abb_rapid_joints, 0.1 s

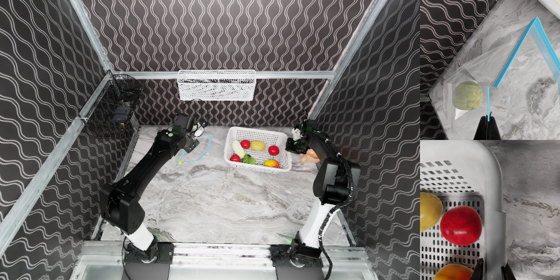R joints -11 117 95 -43 -10 3, 489 -372 106, 44 10 -89, -17 -97 -19, 17. L joints -24 96 93 -46 -12 30, 427 152 257, 67 -7 -74, -58 -67 -46, 1. Camera -97 38 884, 64 2 -77, 2 -100 -1
T_ROB_R: MoveAbsJ [-11.2,117.0,95.5,-43.3,-10.4,2.8], vmax, fine, tool0;
T_ROB_R: g_MoveTo 16.7;
T_ROB_L: MoveAbsJ [-23.8,95.6,92.9,-46.0,-11.5,29.7], vmax, fine, tool0;
T_ROB_L: g_MoveTo 1.2;

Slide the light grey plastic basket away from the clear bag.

T_ROB_R: MoveAbsJ [-12.1,120.0,100.7,-48.8,-14.4,-4.4], vmax, fine, tool0;
T_ROB_R: g_MoveTo 0.0;
T_ROB_L: g_MoveTo 0.0;
